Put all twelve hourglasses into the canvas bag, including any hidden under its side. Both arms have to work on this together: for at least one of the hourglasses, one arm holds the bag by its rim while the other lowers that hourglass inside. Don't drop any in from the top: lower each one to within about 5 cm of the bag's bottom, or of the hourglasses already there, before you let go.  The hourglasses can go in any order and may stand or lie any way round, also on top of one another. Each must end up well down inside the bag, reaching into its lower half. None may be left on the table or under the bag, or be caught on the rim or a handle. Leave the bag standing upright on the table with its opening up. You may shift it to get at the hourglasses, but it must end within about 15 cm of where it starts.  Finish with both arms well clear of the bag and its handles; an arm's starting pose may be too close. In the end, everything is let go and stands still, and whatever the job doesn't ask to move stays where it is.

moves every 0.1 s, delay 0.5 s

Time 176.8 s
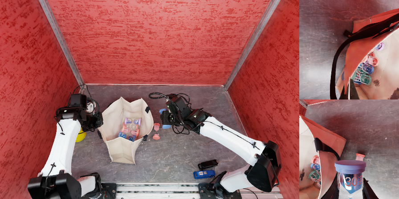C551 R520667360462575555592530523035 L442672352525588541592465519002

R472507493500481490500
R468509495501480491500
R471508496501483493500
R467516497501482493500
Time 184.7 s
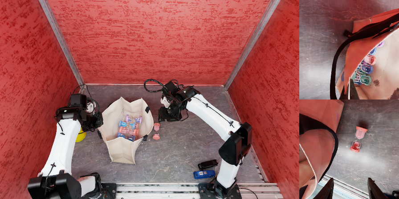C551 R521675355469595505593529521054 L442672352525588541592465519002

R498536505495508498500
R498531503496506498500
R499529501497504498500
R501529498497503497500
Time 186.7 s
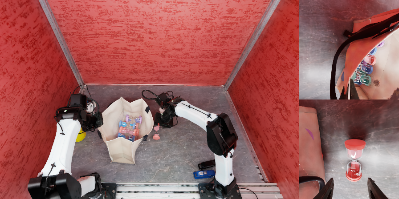C551 R517704363470595502595530497054 L442672352525588541592465519002

hold
hold
R497512501
R493525500501501500500
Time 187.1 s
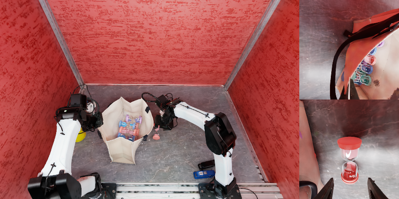C551 R518707361472596499596528496054 L442672352525588541592465519002

R490534499
R489536500
R490526505
R491518507503501502500
R493510507503501502495
R495508505503501501495
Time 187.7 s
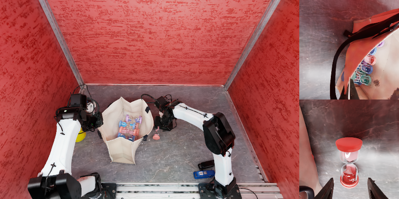C551 R517711360473596498596527496054 L442672352525588541592465519002

R495508504502500501492
R497509502501500500492
R498510501500500500492
R498510500500500500492
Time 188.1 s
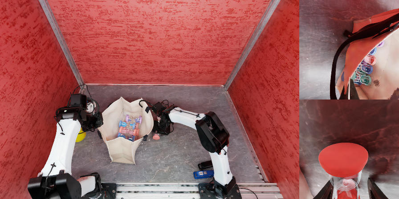C551 R515720359474597498596526495053 L442672352525588541592465519002

R501496499499500500492
R504482498499500499492
R508467497499499500492
R509452499500499501495
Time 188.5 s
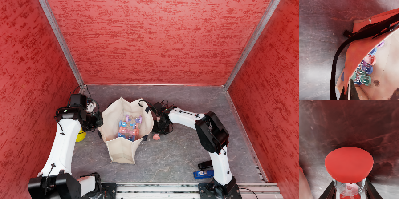C551 R514721361473596500596527495042 L442672352525588541592465519002

R512434501504497504495
R515419502508494507506
R516419501509492508500
R514426499509491507500
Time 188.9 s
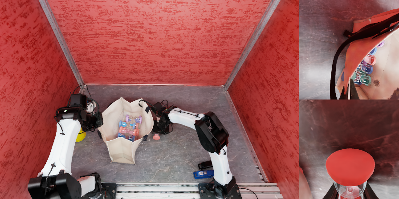C551 R514721360474596499596526495035 L442672352525588541592465519002

R507450498506492506500
R503470497503494504500
R500481498501496503500
R499482500502497504500
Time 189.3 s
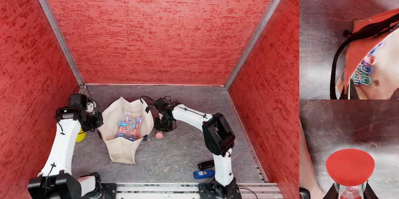C551 R518708359474596500596526497035 L442672352525588541592465519002

R498482503503498504500
R497482504503499505500
R497483504503499504500
R498485503503499504500
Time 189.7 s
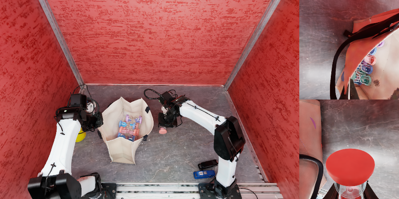C551 R521696359471596502596529504035 L442672352525588541592465519002

R499490501502500502500
R500495500
hold
R500502500
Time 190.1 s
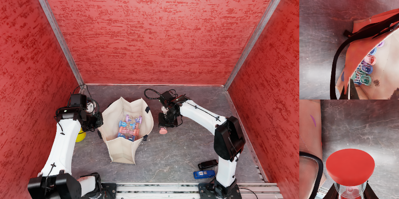C551 R521695359471596502595529505035 L442672352525588541592465519002

R500502500
hold
hold
R500502500
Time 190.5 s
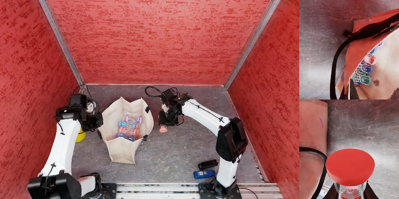C551 R521692359468595503595532507035 L442672352525588541592465519002

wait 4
R500487499503496501500
R501473496505492502500
R500450493510486504500
R499431489514481506500
R493424486516477507500
R489427484516475506500
R478443482514474503500
R470457482513473501500
R463474484511474498500
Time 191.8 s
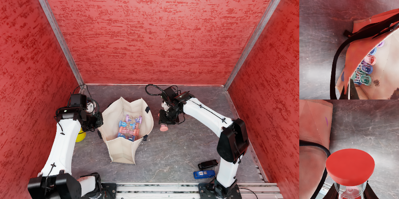C551 R521684359467594506594533513035 L442672352525588541592465519002

R459491490510475496500
R468506495506481494500
R469516497506482493500
R467519499508482493500
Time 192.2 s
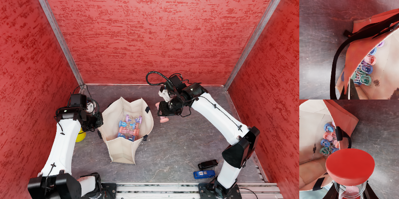C551 R516659357456588516585535540035 L442672352525588541592465519002

R468517500508483494500
R466525500508483494500
R468531501508483493500
R469534502508484493500
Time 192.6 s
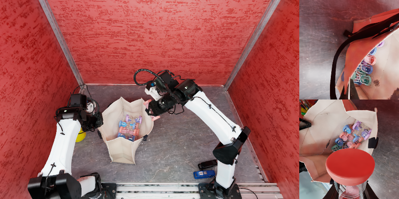C551 R503652353452586514573530562035 L442672352525588541592465519002

R467537503508483493500
R468538503508483494500
R470537503508483494500
R473540501508483494500
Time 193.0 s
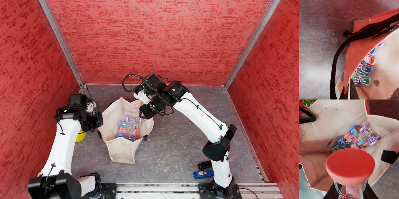C551 R493656352454588512563523575035 L442672352525588541592465519002

R473542500507483493500
R475543499507484493500
R478548498506484492500
R480548496505484492500
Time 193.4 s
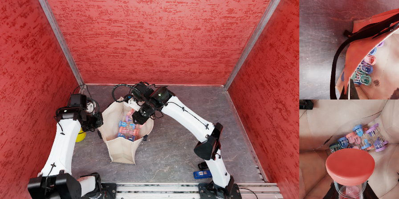C551 R485667350459591509551515584035 L442672352525588541592465519002

R483545496504485492500
R487539497503488493500
R490534497503490494500
R491526497503491495500
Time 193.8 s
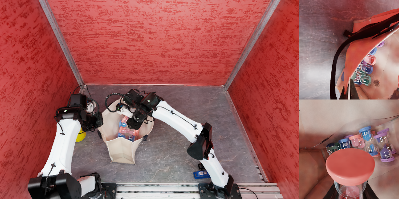C551 R478678349463593507538508592035 L442672352525588541592465519002

R492523497503492496500
R493526497502493496500
R494526497501494496500
R495525497501494495500
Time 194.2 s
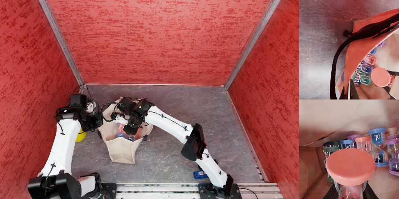C551 R474689347469595505527504596035 L442672352525588541592465519002

R496527497501495495500
R496527496500495495500
R496524496500495495500
R497521497500496496500
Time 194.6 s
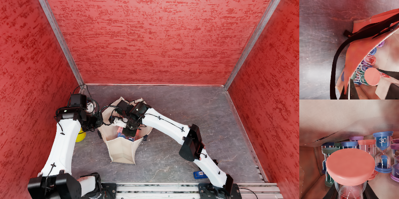C551 R473692346471595506521501598035 L442672352525588541592465519002

R498519497500496496500
R499515497500497497500
R499513498500497497500
R499513498500498497500
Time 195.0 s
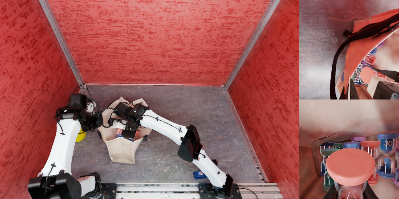C551 R472695346472596505518500598035 L442672352525588541592465519002

R499513498500498497500
R500512498
R500508498
R500503499
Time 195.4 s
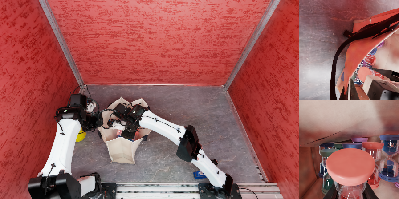C551 R471697346473596505516499599035 L442672352525588541592465519002

R501503500
R500503500
R501503500
R500503500
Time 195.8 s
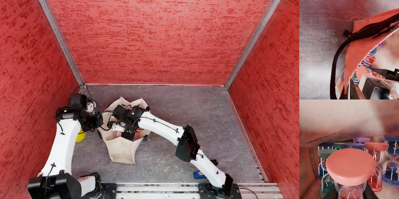C551 R471699345475597505515499599035 L442672352525588541592465519002

R500503500
R500503500
R501503500
R501503500
R500502500
R501502500
R501501499500500500514
R501501499500500500514
R503493502500502501509
R503482506502503503500
R509468511504507504500 L500499499500500500534
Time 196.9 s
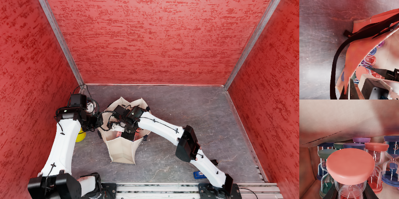C551 R471699345475597505514499599035 L442672352525588541592465519002

R514456516505510506500 L500498499500500500534
R513454514506509506500 L500498499500500500520
R517444517507511508500 L500498499
R520439517508512509500 L499497499
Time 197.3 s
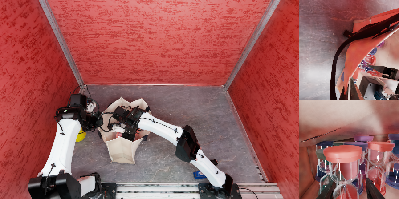C551 R472702345477597504514499599048 L442672352525588541592465519002

R524438517508514509500 L499496500
R518448514507511508500 L499496500
R519449512507511508500 L498493499
R523451510507512508500 L497490498
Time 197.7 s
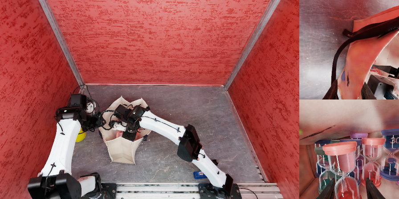C551 R474698347476597507519498598048 L442672352525588540592465519035

R529448509507514508500 L496487497
R523452509507511508500 L497489498
R530444510509514510500 L495477492
R540442508509516510500 L493465486
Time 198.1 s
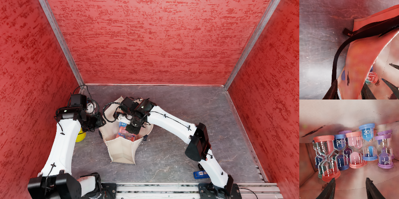C551 R479686351472595515529493596048 L442672351525588539592465519035

R546446506508517509500 L491453484505500501500
R544445508509517511500 L492452483506500502500
R540452507509516510500 L494456481506500503500
R527466505507511508500 L497471485503500502500
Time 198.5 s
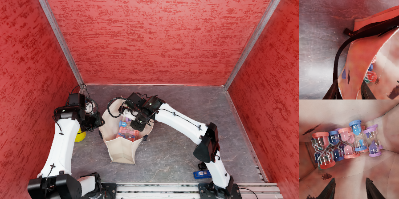C551 R486677352470593521538491592048 L441671350525589539592465520035

R528471504507511507500 L495472486505499504500
R531472504507512508500 L491469487507498506500
R538469503507513508500 L487462488510496508500
R543462504509514510500 L485457488513495510517
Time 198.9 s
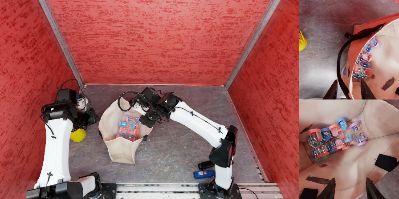C551 R498666353469590530550489586048 L437657348522587545592466520035

R545461503509515510500 L484460488513495511517
R541467502508514509500 L485467490512495510510
R541471502508514509500 L483469493512494511514
R543475501508514509500 L483469494513493511513
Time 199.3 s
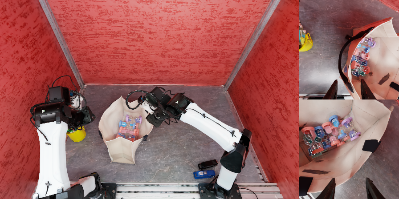C551 R507662353470589535558488580048 L435647344518584551593469519035

R541477501507513508500 L483470496513493511507
R543475500508514509500 L482467497514492511510
R543475500509514509500 L481465499516492512510
R541479499508513508500 L481466501516492511506
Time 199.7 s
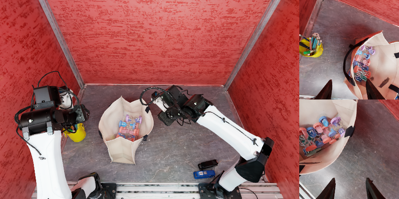C551 R520656353470585543568488572048 L431635341507578563595475520055

R542478499508513508500 L481465501517492512500
R543479499509514509500 L480462501518491512500
R540482498508513508500 L481463502517491512500
R541482496508513508526 L480462502518491512500
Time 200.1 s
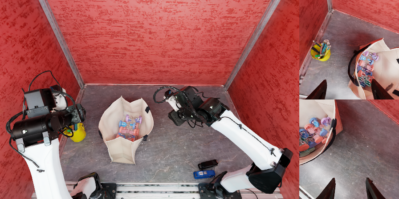C551 R532653353471582549577489563048 L428627338497571570595480524071

R541482497508513509526 L479461501519490512500
R539485497507512508514 L480462501518490511500
R538486495508512509500 L481465502517491510500
R533486495508510508500 L483470503515491508500
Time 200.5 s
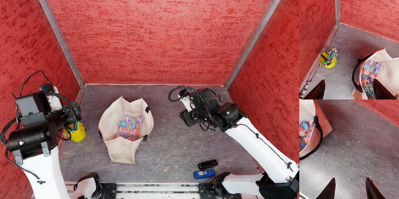C551 R546651352475579556585490552048 L424620336486561578594485529074

R531487495508509508500 L483475504513492507500
R523486497507507507500 L486479505511493505500
R518488498507505506500 L488481503510494505500
R514490499507504505500 L490481502510495504500
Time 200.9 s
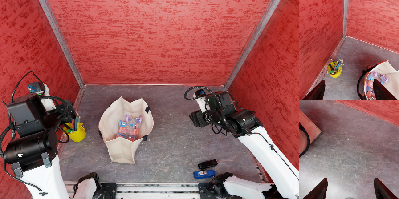C551 R560649351480575563592492539074 L420611334474547584593490535074

R513490499507503504500 L491484502509496503500
R510489499507503504500 L492485502508496503500
R509487499507502504500 L494486503507497503500
R508488499507502504500 L494487503507497502500
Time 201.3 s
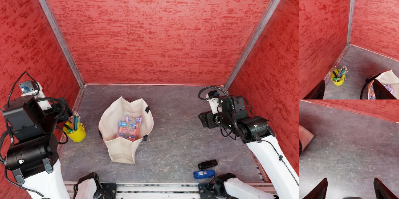C551 R570649350484573567596496528074 L417606334466538586592492539074

R509488499507502503500 L495487502507497502500
R508488499507502503500 L495487502507497502500
R506488499507502502500 L495489502506498502500
R503488499506501502500 L496490502506498502500
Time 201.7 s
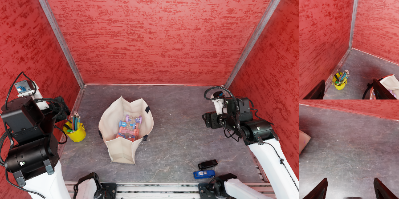C551 R574650350485572568597498523074 L415604333463534586590492542074

R501488499506500502500 L497491503505499502500
R501487499506500502500 L497491503505499502500
R501487499506500502500 L497491503505499502500
R501487499506500501500 L497493502504499501500
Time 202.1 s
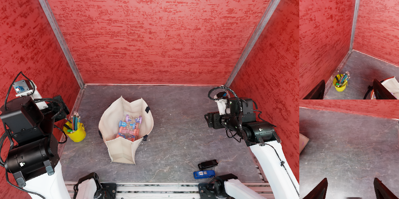C551 R577650350486571569598499520074 L414603333461532587590492543074

R500489499505500501500 L498495501503499501500
R500492500504500501500 L499497500
R500496501 L499499500
hold
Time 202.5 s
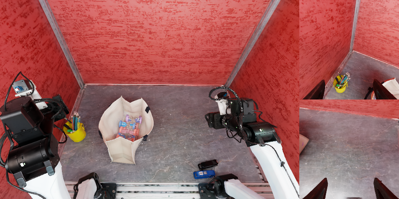C551 R578650350486570570598500520074 L414602333460530587590492543074

hold
hold
hold
hold
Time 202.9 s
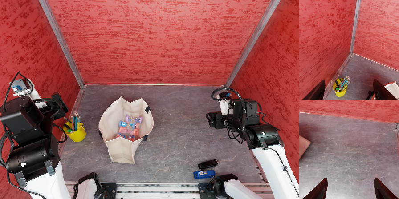C551 R578647350485567573598500520074 L414600334459526588589492544074

hold
hold
hold
hold
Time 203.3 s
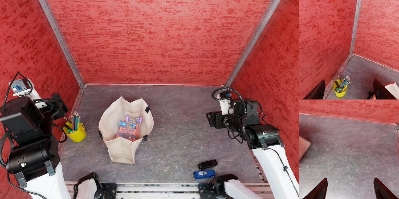C551 R578647350485566573598500520074 L413600334459526588589492544074

hold
hold
hold
hold
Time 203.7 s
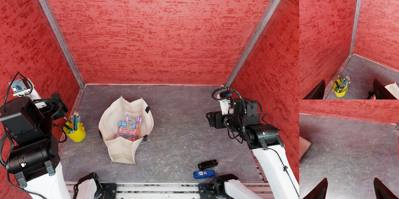C551 R578647350485566573598500520074 L413600334459526588589492544074

hold
